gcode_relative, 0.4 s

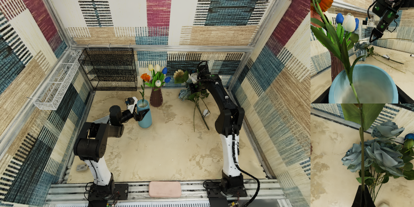R 581 -205 161, 52 15 -84, 31 -95 2, 3. L 422 126 189, 57 -82 0, -82 -57 2, 77. Camera -115 65 884, 62 -1 -78, -2 -100 0

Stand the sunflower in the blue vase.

T1 G91 G1 X-7.3 Y-2.4 Z49.4 A4.0 B-12.2 C-0.6 S0.0
T2 G91 G1 X0.0 Y0.0 Z0.0 A0.0 B0.0 C0.0 S35.0
